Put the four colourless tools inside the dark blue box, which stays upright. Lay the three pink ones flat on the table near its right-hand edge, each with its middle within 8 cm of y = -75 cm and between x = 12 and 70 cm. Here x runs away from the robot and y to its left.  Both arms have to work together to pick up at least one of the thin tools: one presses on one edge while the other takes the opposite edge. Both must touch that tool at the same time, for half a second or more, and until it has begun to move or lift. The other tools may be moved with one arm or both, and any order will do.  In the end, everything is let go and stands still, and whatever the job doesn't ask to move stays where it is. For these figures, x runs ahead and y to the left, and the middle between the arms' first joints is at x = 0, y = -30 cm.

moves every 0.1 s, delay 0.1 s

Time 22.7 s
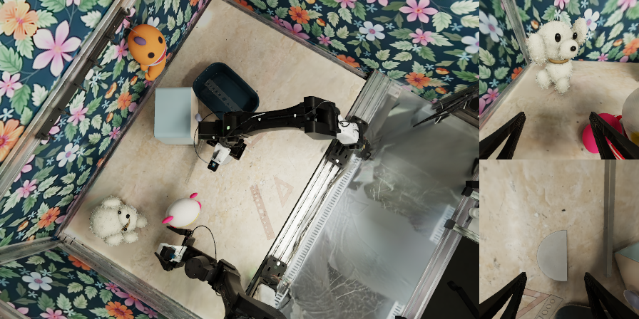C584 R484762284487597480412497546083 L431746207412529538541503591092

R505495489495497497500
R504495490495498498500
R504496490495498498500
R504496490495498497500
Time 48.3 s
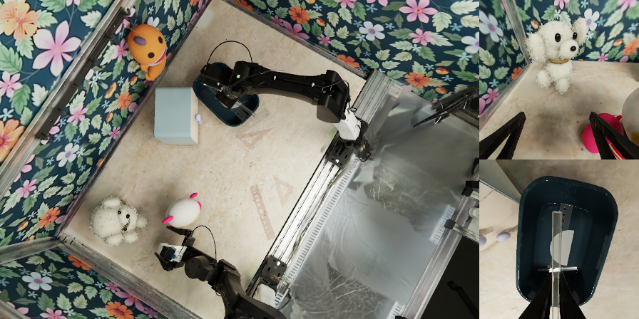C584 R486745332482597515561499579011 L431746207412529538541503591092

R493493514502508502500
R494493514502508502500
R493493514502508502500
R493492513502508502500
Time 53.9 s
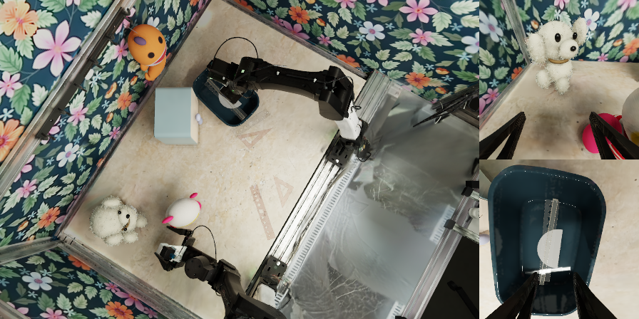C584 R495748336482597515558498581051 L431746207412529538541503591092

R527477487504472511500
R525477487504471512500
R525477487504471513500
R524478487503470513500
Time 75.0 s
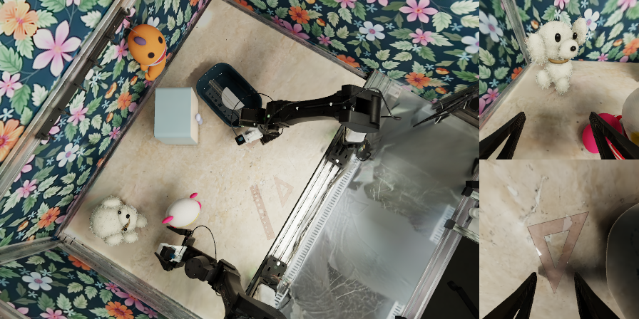C584 R518769302492600498455498589054 L431746207412529538541503591092

R509516502500502496500
R509515502500501496500
R509514501500501496500
R509514501500501496495
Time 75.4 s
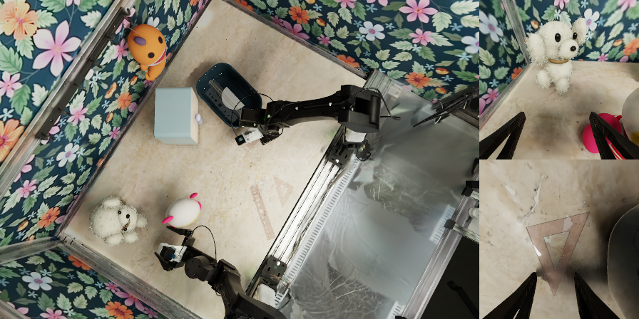C584 R518770302492600498455498589054 L431746207412529538541503591092

R508512502500502496495
R506510502500501497492
R505509503501501497492
R505509503501501497492
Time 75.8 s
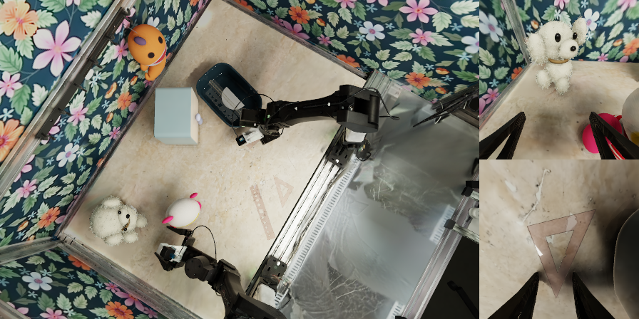C584 R519770302493600496455500589044 L431746207412529538541503591092

R506509503501501497492
R506509503502501497492
R506509503502501497492
R507509502502501496492
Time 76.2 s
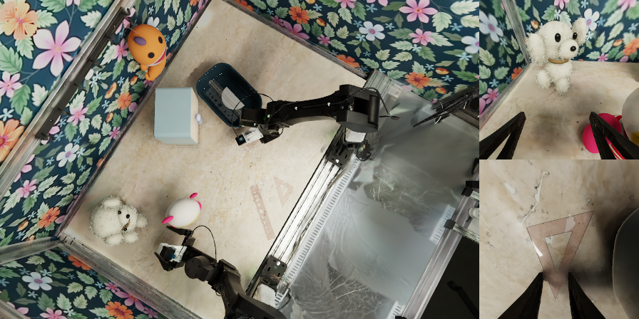C584 R519770302492600496455500589033 L431746207412529538541503591092

R507509502501501496492
R507509502501501496492
R507509502501500496492
R507509502501500496495
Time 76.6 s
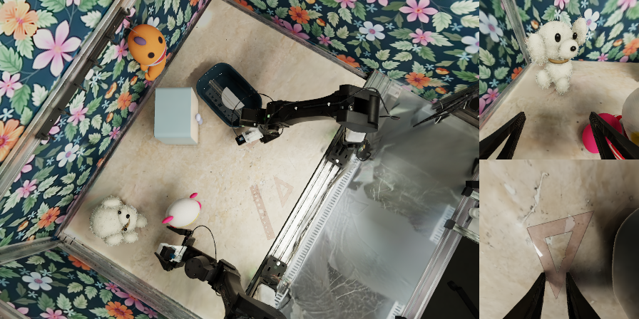C584 R518770302492600496455500589029 L431746207412529538541503591092

R507509502501500496506
R507509502501500496500
R504494501501500496500
R500479501501500496500
R500479501501500497500
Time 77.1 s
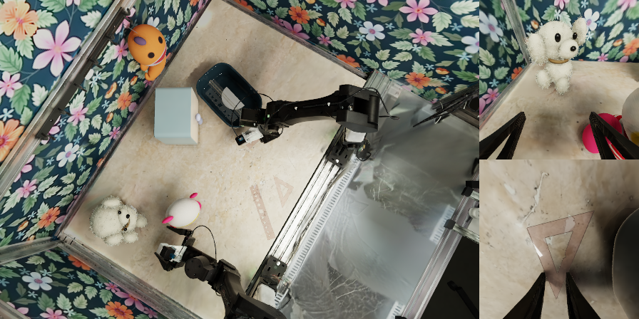C584 R519770302494600496455501589029 L431746207412529538541503591092

R499480501
R500486500
R498487500
R496486500
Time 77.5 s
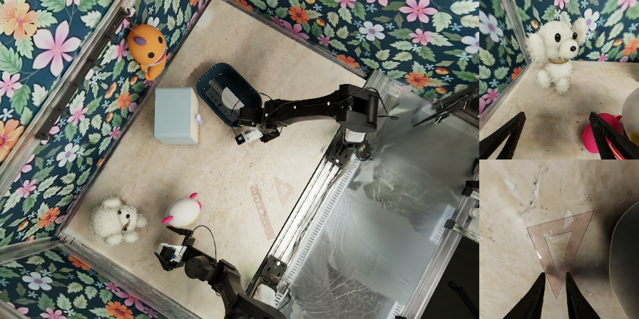C584 R520769302497600497455501589029 L431746207412529538541503591092

R495486499
R494487500
R495489500
R501481502
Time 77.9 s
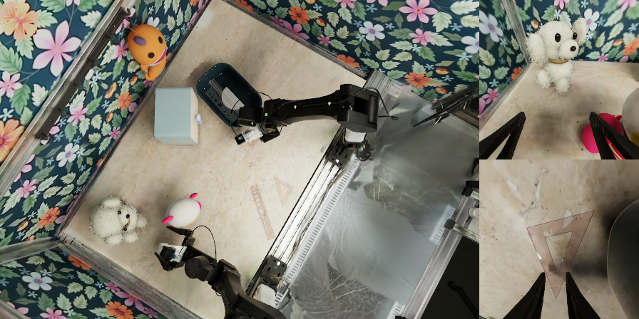C584 R519767302496600497455501589029 L431746207412529538541503591092

R507474504
R519479511500498501500
R530487517500496500500
R540499521500494498500
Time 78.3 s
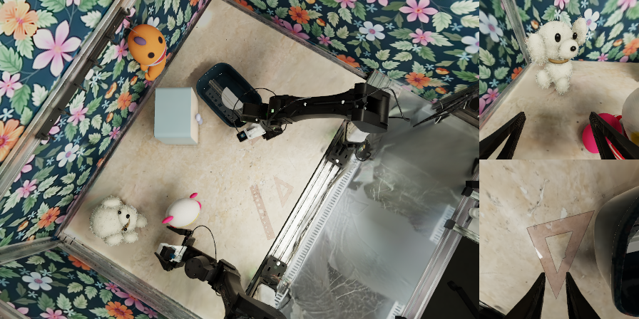C584 R522758306492600498456498590029 L431746207412529538541503591092

R544506521499492497500
R540508523499491498500
R535507526499490499500
R531506527498490500500
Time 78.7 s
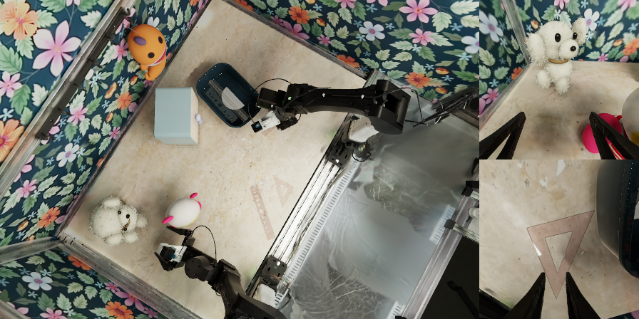C584 R535759315494600499454498589029 L431746207412529538541503591092

R529506528498489500500
R527506528497489500500
R526506528497488500500
R525506528497488500500
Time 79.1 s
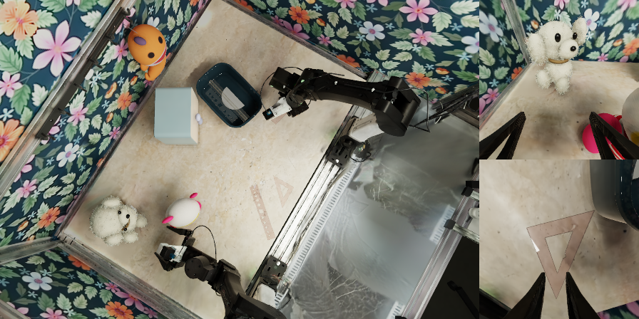C584 R543759327493600500451497587029 L431746207412529538541503591092

R525507527497488500500
R525507527496488500500
R524507527496488500500
R522507529496488500500
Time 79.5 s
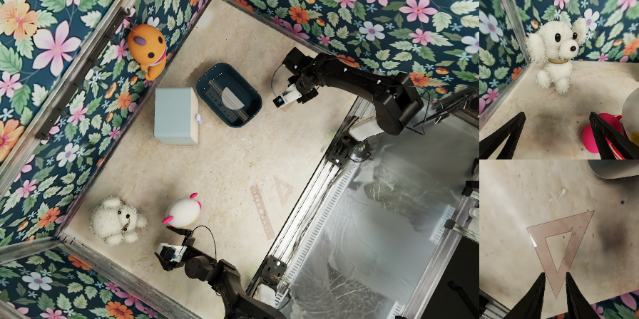C584 R552759338493600500447496585029 L431746207412529538541503591092

R520507529496487500500
R520507530496487500500
R521507528495488500500
R514507517495490501500
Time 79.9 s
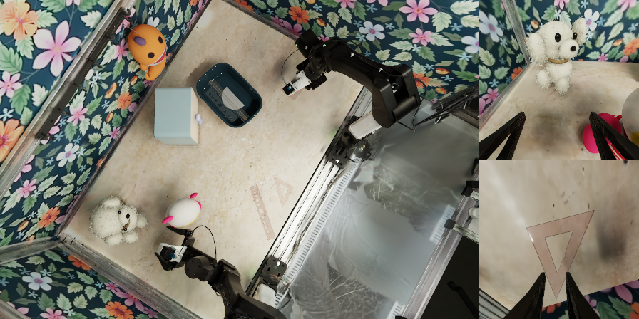C584 R560759351493600500442496581029 L431746207412529538541503591092

R512510513495490501500
R510513510495491501500
R509514509495492501500
R507517506495494501500
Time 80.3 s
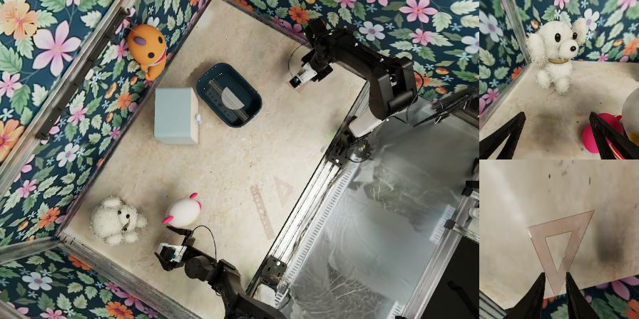C584 R564760357494600498437497578029 L431746207412529538541503591092

R502519503496495501500
R499520501497496501500
R499517500497497501500
R500517498497498501500
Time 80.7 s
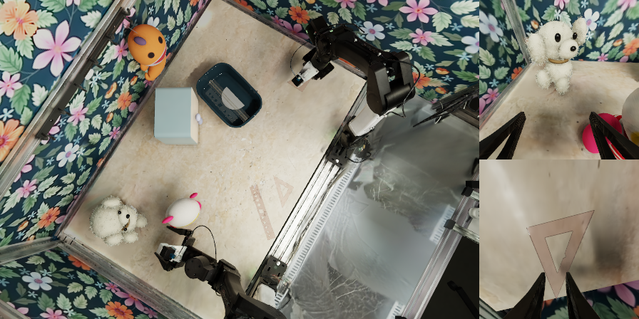C584 R565763358493600498435497576029 L431746207412529538541503591092

R501518496496499501500
R501521494495499501500
R502522492495499500500
R501523491495499500500
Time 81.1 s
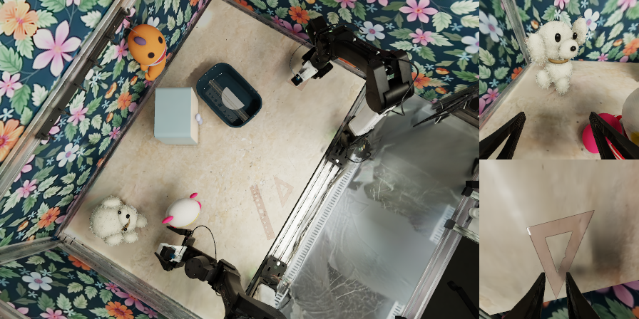C584 R564765360493600499435496576029 L431746207412529538541503591092

R501519492495499500500
R501516492495499500500
R501514492495499500500
R501513491495499500500
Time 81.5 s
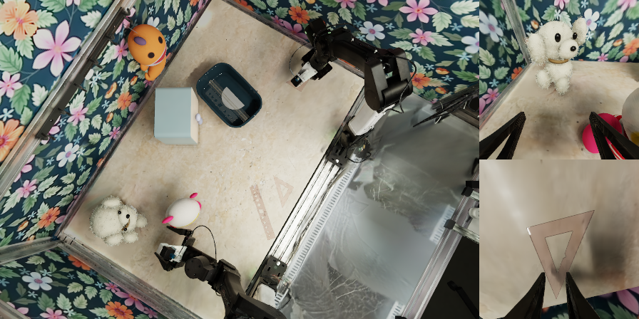C584 R564766360493600499435496576029 L431746207412529538541503591092

R501513491495499500500
R502513491495499500516
R502511491496499500516
R501506494497499501511
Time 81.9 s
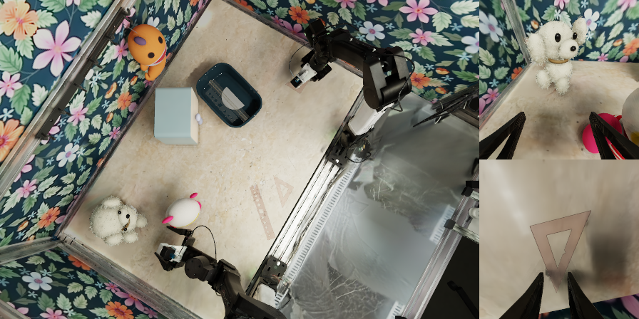C584 R565769358494600495434499576044 L431746207412529538541503591092

R500502498
hold
hold
hold
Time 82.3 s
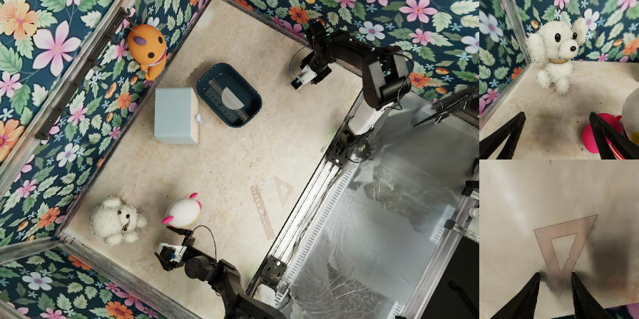C584 R565770357492600494434499575045 L431746207412529538541503591092

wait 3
R500487500
R500475500
R498467491501497499540
R495462482502494500540
R493470468502491500528
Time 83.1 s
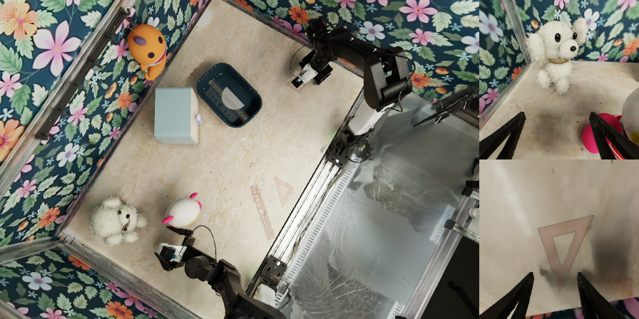C584 R565764356492600494433499575084 L431746207412529538541503591092

R492482458501488499507
R493494451500487497500
R494497451500487497500
R493496455502488498500
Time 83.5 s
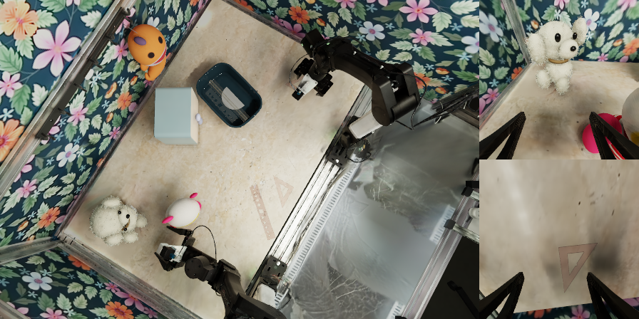C584 R561761342494600493423500563090 L431746207412529538541503591092

R494495458503489498500
R494495459503490498500
R494496459503490498500
R495497459503491498500
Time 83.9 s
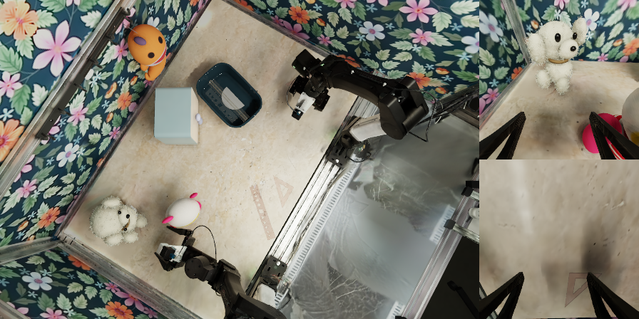C584 R557761328495600493414499551090 L431746207412529538541503591092

R495497459504491498500
R495497460504492498500
R495497460504492498500
R495498461503493498500
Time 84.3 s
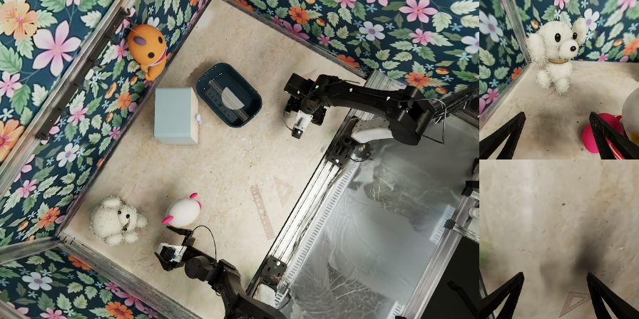C584 R554761313497600494407499537090 L431746207412529538541503591092

R496498461503493499500
R495498461504493499500
R494498461504493500500
R493498462504493500500
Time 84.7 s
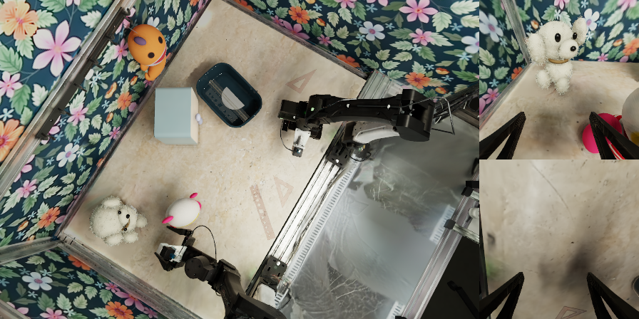C584 R552761298500600494403501522090 L431746207412529538541503591092

R492498463504494501500
R489498463504494501500
R486497462504493502500
R482495461503493504500
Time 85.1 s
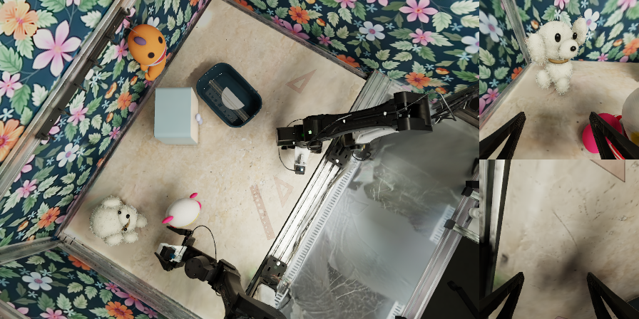C584 R551762285504600496401504509090 L431746207412529538541503591092

R481495460503493505500
R481495460503493505500
R481496459502492505500
R481496459502492504500
